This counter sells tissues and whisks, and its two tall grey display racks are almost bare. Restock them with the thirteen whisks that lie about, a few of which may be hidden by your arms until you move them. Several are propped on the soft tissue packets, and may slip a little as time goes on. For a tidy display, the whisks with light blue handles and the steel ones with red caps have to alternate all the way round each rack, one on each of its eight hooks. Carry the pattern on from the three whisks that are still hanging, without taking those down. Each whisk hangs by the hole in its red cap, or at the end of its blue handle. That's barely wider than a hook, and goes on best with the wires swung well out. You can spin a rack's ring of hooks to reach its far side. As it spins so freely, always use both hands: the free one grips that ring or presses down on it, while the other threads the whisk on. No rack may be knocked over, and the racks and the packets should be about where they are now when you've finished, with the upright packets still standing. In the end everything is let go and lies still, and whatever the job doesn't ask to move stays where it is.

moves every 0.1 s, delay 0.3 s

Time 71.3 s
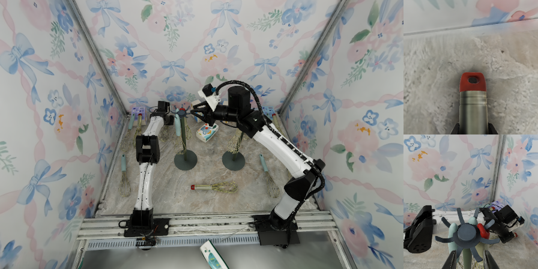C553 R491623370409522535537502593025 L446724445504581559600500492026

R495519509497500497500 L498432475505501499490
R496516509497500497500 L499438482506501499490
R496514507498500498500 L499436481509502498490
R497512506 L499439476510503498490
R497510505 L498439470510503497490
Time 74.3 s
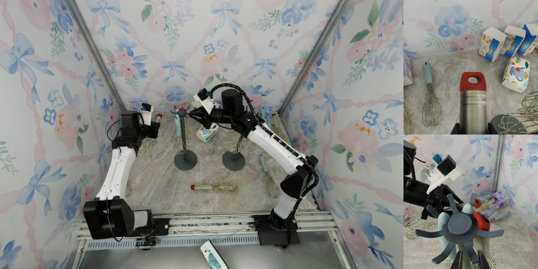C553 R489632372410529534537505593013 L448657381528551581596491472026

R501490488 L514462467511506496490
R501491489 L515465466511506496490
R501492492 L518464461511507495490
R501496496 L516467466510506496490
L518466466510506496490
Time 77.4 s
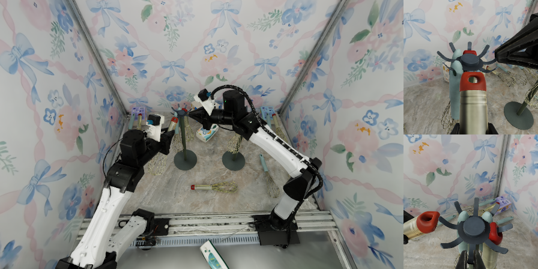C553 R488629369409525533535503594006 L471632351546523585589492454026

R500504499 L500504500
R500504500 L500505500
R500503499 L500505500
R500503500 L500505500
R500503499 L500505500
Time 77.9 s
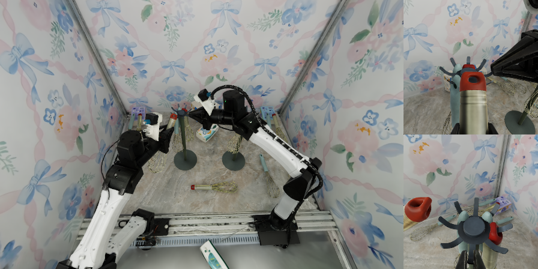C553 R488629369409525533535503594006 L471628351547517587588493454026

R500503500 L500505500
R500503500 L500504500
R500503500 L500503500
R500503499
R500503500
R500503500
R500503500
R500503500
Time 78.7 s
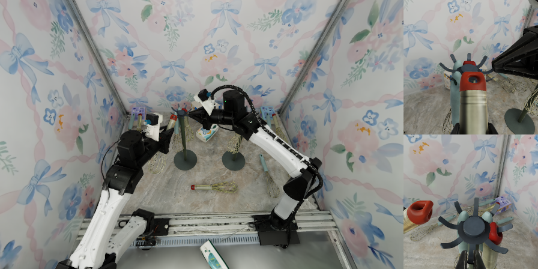C553 R488629369409525533535503594006 L471629351546519587589492454026

R500503500
R500501500 L501500501
R500500499 L501500503500501500490
L501502504499500501490
L501502504
L502502504499500501490
L502503504499500501490
L502502504
L502503504499501501490
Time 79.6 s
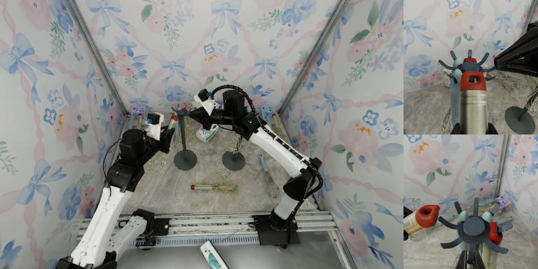C553 R488629369409525533535504594006 L471631352546521586589492454026

L502503504
L502504504499501501490
L502503503
L502501502
hold
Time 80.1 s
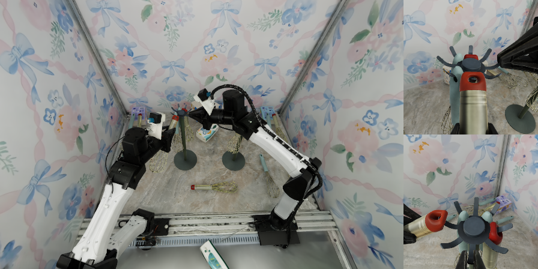C553 R488629369409526533535504594006 L472633354546524585589491455026

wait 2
L500501502505502498490
L501504504510503496490
L502507506516505493490
L502504506521505491490
L503502506523504490490
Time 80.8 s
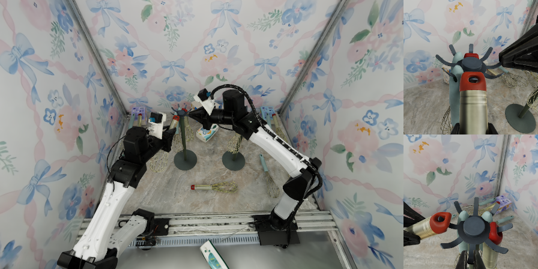C553 R488629369409526533535504594006 L472635355547524585588491454026

L504501506522503490490
L504501507522503489490
L504501507522502489490
L504500507522502489490
L503499505521501489490
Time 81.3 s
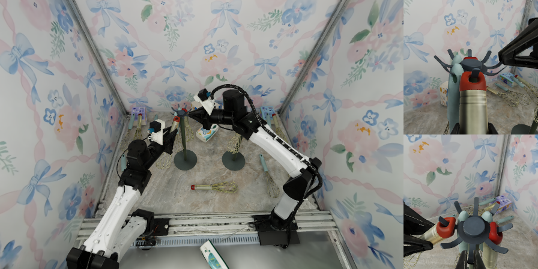C553 R488629369409526533535504594006 L473639358551498586586495449026

L502497502514501492516
L500496498509500494516
L498495496504500496514
L498498497502500498500
L499504499
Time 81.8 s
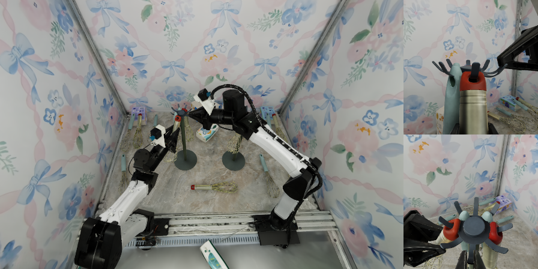C553 R488629369409526533535504594006 L474641361551474582584498446033

L500507500
L492508487
L483507475
L484503474
L478510490492498502500
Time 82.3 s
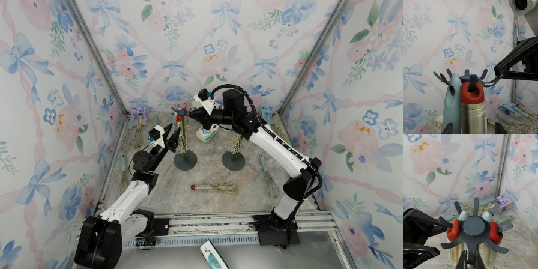C553 R488629369409526533535504594006 L474639360551469580584498446040

L476526509483496505500
L480533515481496505500
L486531521480497505500
L490526527481498505500
L487523532482497505500
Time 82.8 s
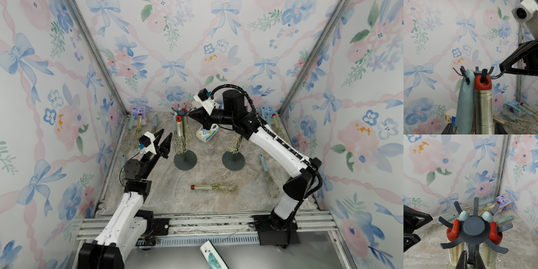C553 R488629369409526533535504594006 L464640354546472584587497452040

R500500500500500500514 L485525534481495505500
R500500500500500500508 L484526534481495506500
R500499500501500500505 L485523531483495507500
R499488503506500503500 L482523533483494507500
R498481504509500505500 L482525533482494507500
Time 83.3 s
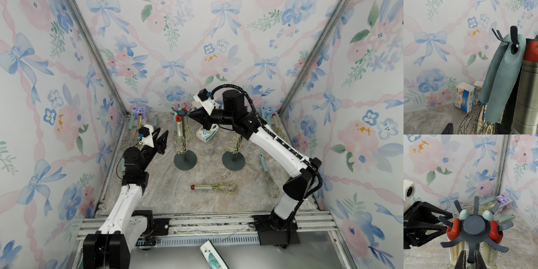C553 R489631368410529532535507593012 L459650365541494591590489459040

R498481504509500505500 L481524532483493507500
R498481504509500505500 L480524532482493508500
R499484503507500504500 L478526533482492508500
R499487502506500503500 L478524531483493508500
R500491501504500502500 L477527531482492507500
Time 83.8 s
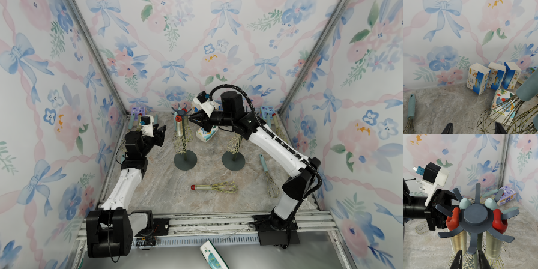C553 R489633368410531531535509593014 L453658379535516592593485467040

R501494500 L477528531481492507500
R501496500 L478525530482493507500
R501498499 L477526530481493507500
R501499499 L476528529480492508500
R502499499 L477527528481493507500
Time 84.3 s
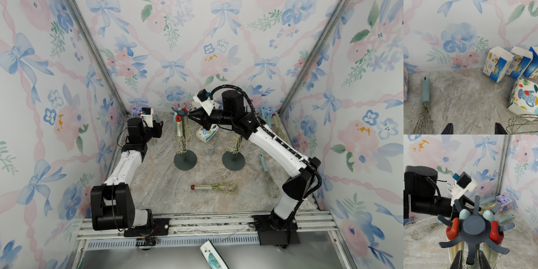C553 R488630369409527532534504594014 L446666393525536590597485479040

R502499499 L477530527480492507500
R501499499 L476532526479492507500
L477530524480493507500
R499499497 L476531524479493507500
R498500496 L475533523478493507500
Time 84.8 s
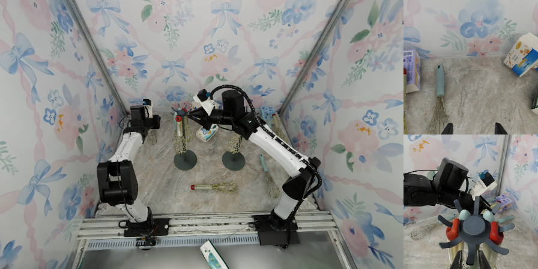C553 R488630369409527532534504594014 L440673405516553583599488489040

R497500495499499500500 L475532522478493507500
R496500494 L476537519478493506500
R494500492 L477542516478493506500
R493500492500498500500 L478544516479493506500
R494500493 L481538507482495504500
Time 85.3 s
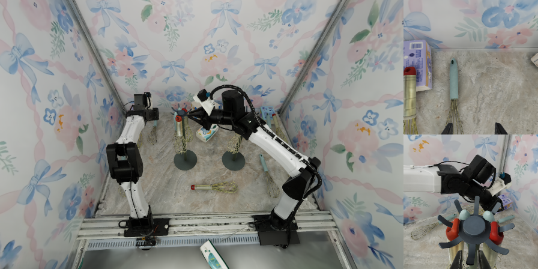C553 R488630369409527532534504594014 L433680420505569572600492500040

R494499493500498500505 L485540503485496503500
R494499493500498500505 L488539500487497502500
R493499493 L489537504491498501500
R494499494 L490535504492498501500
R494499494 L491531502493498501500
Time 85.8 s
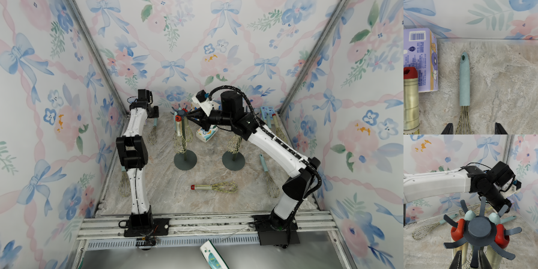C553 R487630367409527531533504594016 L428693431497581559600498507040

R495499495 L491523502495498501500
R496499497 L491519502496498501500
R497499497 L492517501496499500500
R497499498 L492517501497499500500
R497499498 L492518500496499500500
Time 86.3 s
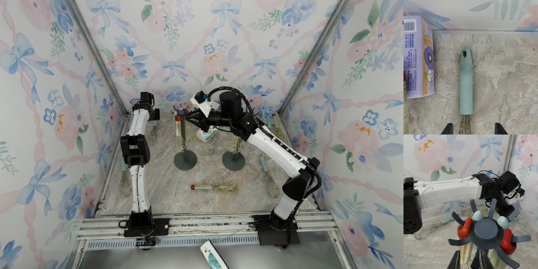C553 R486630366408527530532504595018 L427702434496583555600500508040

R498499499 L492519500497499500500
R498499499 L493521502497499500500
L493518501497499500500
L493516500497499500500
L493513499497499500500
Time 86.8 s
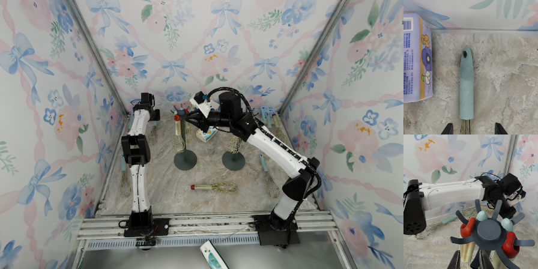C553 R485630365408527530532504595018 L426704435496584555600500508040

R500502501 L493509499
R500503501 L493508499
R500503501 L493508499
R500503501 L494508499
R500503501 L496507498
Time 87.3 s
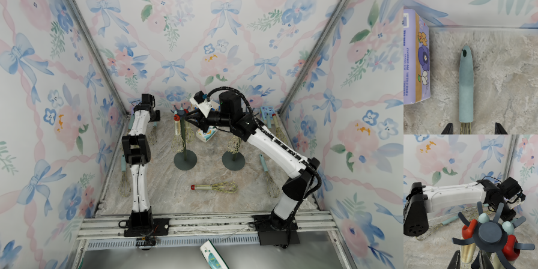C553 R485629365408526530532503595018 L426707436496584554600500508040

R500502501 L498504497
R500502501 L501502497
R500503501 L501500498
R500502501
R500502501
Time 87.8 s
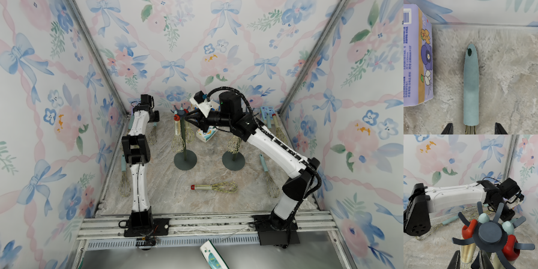C553 R485629365408526530532503595018 L424709436495585553600500509040

R500502501
R500502501
R503493497501499501500 L499508508502500499500
R507485494502499502500 L497517515504501499500
R510477490503499503500 L496525521506501498500
R512469487505499505500 L495530523506501498500
R511469487505499505500 L496527523507501498500
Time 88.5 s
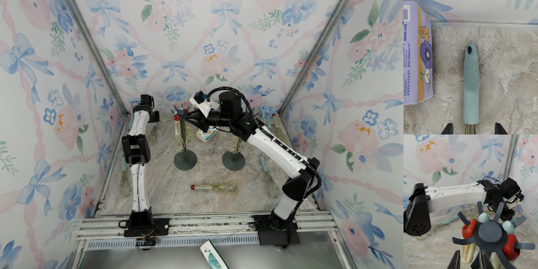C553 R485629365408526530532504595018 L424710436495585553600500509040

R510470488505499505500 L497520523507501498500
R512477497504501504508 L499511520507501498500
R512484504503502503508 L500505518506501499500
R513486507503502502505 L501502513505501499500
R512486508503502502500 L501501510504501499500
